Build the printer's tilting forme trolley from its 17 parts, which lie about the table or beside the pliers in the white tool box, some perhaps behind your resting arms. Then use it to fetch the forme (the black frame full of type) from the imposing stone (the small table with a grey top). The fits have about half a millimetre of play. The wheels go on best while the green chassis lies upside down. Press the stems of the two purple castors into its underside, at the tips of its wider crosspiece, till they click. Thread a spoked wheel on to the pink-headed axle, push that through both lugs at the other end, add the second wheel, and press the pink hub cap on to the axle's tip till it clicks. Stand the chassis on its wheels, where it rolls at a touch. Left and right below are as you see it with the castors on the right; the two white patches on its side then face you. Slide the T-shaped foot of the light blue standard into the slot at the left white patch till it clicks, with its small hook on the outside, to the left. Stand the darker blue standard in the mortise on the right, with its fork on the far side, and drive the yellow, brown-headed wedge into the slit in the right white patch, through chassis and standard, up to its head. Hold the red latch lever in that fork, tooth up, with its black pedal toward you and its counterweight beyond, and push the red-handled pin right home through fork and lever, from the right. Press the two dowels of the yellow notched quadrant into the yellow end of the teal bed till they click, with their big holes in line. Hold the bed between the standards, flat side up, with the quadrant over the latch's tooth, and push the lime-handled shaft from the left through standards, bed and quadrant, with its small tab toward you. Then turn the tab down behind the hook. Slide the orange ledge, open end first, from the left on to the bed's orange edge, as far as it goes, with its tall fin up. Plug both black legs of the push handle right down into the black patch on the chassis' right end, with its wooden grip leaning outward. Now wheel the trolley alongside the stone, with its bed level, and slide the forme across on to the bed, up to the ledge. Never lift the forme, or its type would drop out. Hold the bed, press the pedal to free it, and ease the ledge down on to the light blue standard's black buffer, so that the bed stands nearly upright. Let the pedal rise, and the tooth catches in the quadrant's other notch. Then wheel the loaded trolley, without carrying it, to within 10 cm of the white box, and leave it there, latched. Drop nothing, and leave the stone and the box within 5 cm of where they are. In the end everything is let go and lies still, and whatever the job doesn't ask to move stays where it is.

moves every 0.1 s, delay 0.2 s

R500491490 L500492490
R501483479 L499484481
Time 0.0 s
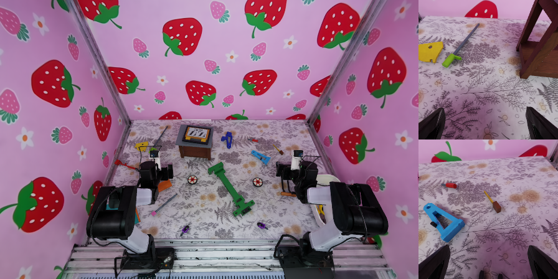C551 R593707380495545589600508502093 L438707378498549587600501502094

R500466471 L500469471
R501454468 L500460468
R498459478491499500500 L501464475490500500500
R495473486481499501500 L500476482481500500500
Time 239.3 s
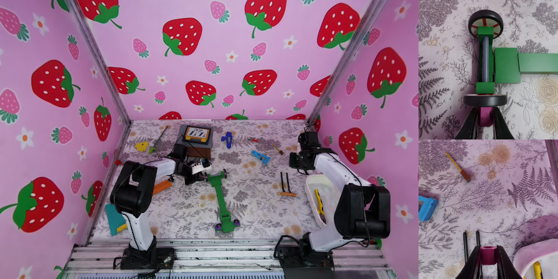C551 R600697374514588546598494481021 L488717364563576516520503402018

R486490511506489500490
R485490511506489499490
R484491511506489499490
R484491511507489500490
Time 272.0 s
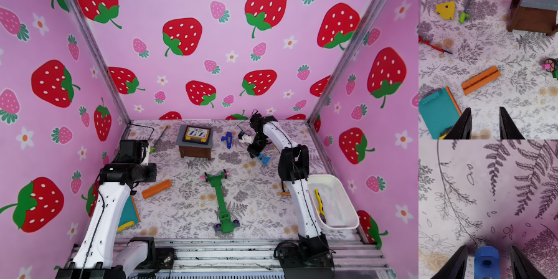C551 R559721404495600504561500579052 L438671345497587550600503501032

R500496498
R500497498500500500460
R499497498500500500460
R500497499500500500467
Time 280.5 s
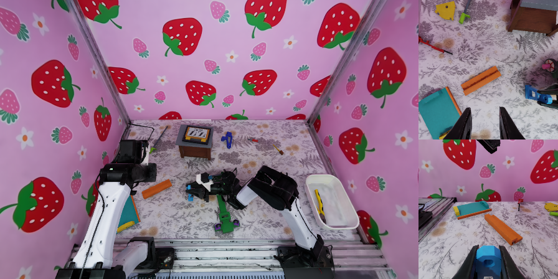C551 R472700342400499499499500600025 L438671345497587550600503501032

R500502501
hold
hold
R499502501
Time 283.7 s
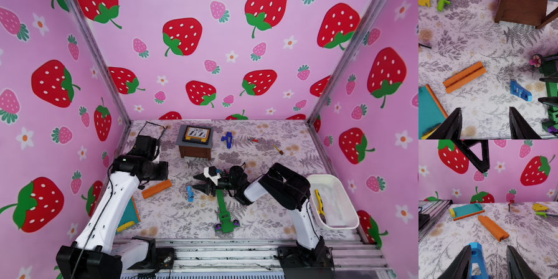C551 R481693348400500505505502600044 L449675346504592540600496500054

R521481536492515492500 L522501494493495496500
R525482536491516491500 L522502493492495497500
R525483533491516492500 L521501493493496497500
R529484533491517492500 L522502492492496498500
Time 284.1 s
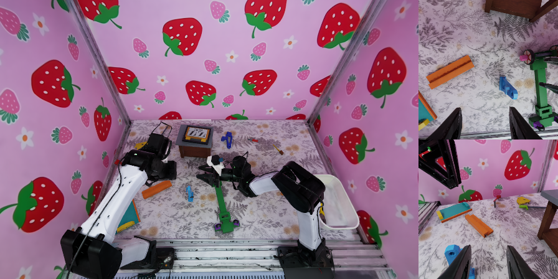C551 R486688357402508516517508598044 L457677345506594533600492503054

R533486531490518491500 L522503491492496499500
R531489526491516492500 L521502491492497499500
R536488526491517492500 L520503490492496499500
R539488525490517492500 L521503489492495500500
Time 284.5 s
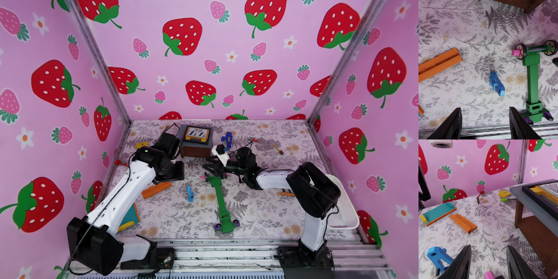C551 R494684367406517530532513594044 L465679344508596526599491505054

R535490521491515492500 L519502489493496500500
R539489519491516492500 L520504489492496501500
R542490517491517492500 L520504490492496501500
R540491513491515493500 L519504491493496501500
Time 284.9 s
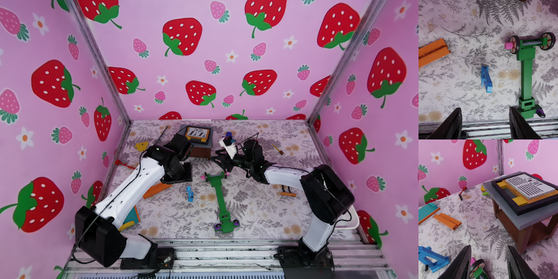C551 R504682375413527542547517587044 L472680342508598520599490507054

R543490511491516493500 L519505490493496502500
R546489509491517492500 L519506490493496502500
R542490506492516493500 L518505492494497502500
R545488504492516493500 L518507493494497503500
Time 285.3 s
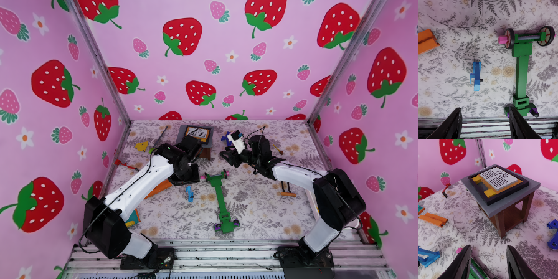C551 R515680379422537551560519578044 L479683341507599515599491510054

R547490501491516492500 L519507494494496503500
R545491499491515493500 L518507495495497503500
R547490495491516492500 L516508496495497503500
R548491491491516492500 L515509498496497503500
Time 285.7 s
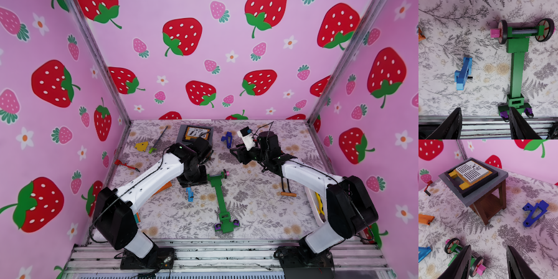C551 R529678381435548559573520565044 L486687340505599509599494512054

R547492490491515492500 L516508499496497502500
R548491487491516492500 L517509500497498502500
R549491484491516492500 L517509501498498502500
R548492481491515492500 L516509501498498501500
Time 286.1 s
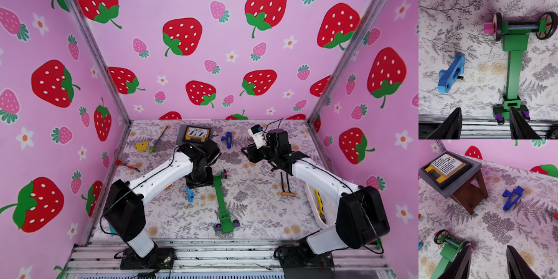C551 R540677380446556562582519554044 L490690340503600506599496514054

R548492478491515492500 L517510502498498501500
R547492475490515492500 L517511502498498502500
R547493472490515492500 L518512502498499502500
R547493469490515492500 L518513502498499502500
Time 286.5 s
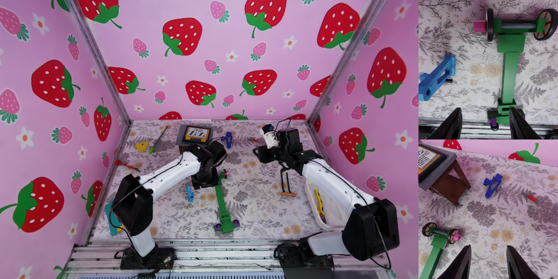C551 R553675376459565564590516541044 L495694341502600504599497515054

R546494466490515492500 L517514502498499502500
R545494464489515492500 L517514502
R543494461489515492500 L517514501498499502500
R542495459489515492500 L517514500498499502500
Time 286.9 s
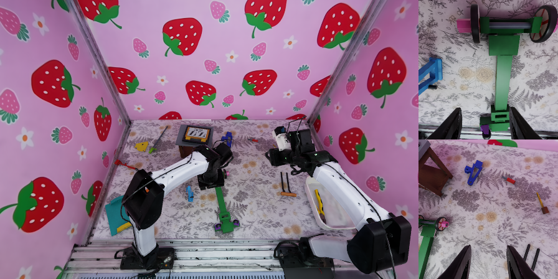C551 R567673368474574562596512526044 L501700342501600503599499516054

R539496459490513492500 L516513500498499502500
R530497467492510494500 L511510498
R525497470493509495500 L509508498
R521498472493508495500 L508507498
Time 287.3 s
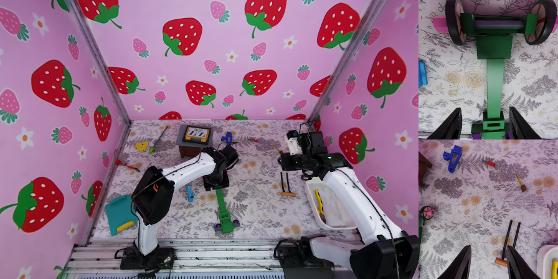C551 R576671360485580559599508515044 L505704343500600502599500516054

R520497473494508496500 L508507498
R518495476496507496500 L507507497498499502500
R516495479497507497500 L506505497498499502500
R514495481497506497500 L505504497
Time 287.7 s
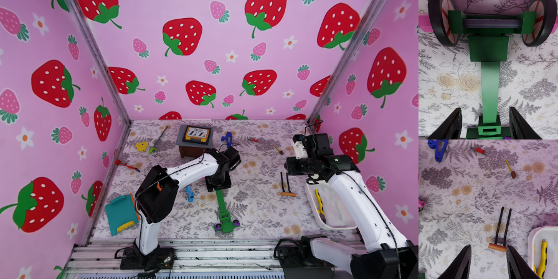C551 R581672354491583554599504510044 L508707344500600501599500517054

R513495483497506497500 L505503496
R513495484498505497500 L504504496
R513495484498505498500 L504504496498500502500
R512495484498505498500 L504504496498500502500
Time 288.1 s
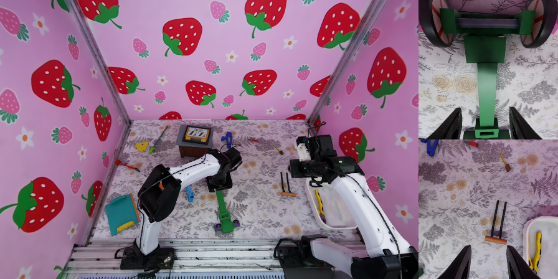C551 R583671350495585552600502506044 L509708344500600501598500518054

R510495487499504498500 L504503496498500502500
R507495489499503498500 L503502495
R506495491500503498500 L502501496
R506495492500503498500 L501500495
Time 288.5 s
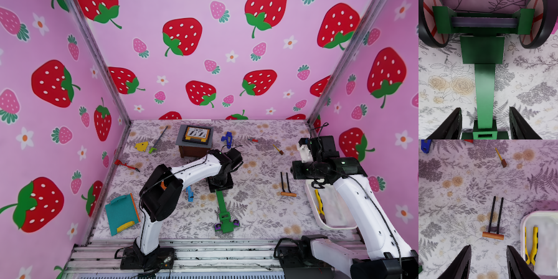C551 R585671349496586551600502504044 L510709344500600501598500518054

R506495492500503499500 L501500496
R506495493500503499500 L501500496
R504496494 L500501495498500502500
R503498496 L497501494498500503500
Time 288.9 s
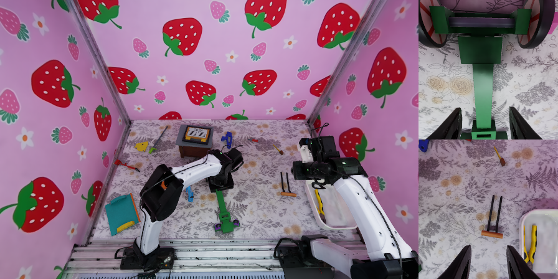C551 R586671348497586550600501503044 L510709344500600501598500518054

R502500498 L496501495498500502500
L497500497
hold
hold
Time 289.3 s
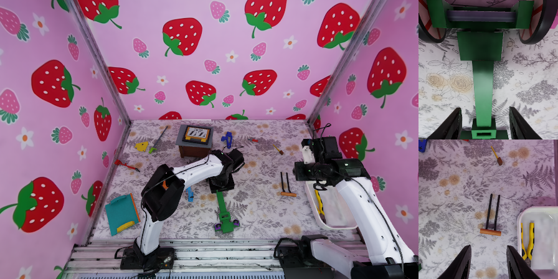C551 R586670346499586550600500502044 L510709343498600500598502518054

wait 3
L500503501
L500506501
L500509502
L499512502
L499512501
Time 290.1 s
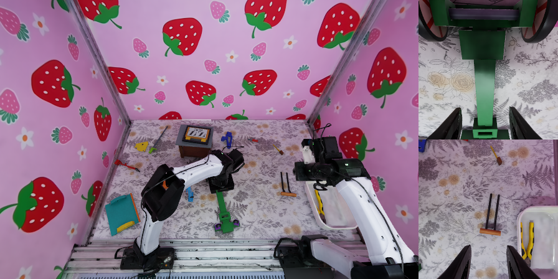C551 R587670346499586550600500501044 L510709343498600499598502518054

L498513500
L499513500
L498514500
L498515500
